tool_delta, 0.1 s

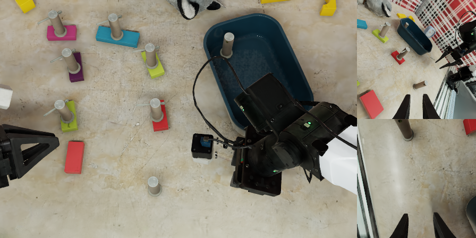R 98 764 194, -35 94 -1, 14 6 99, 31. L -209 686 226, 87 33 37, 49 -64 -59, 15. Camera 853, 0 93 36, 100 0 0

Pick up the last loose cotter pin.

R446526487483494538501 L500500500500500500499
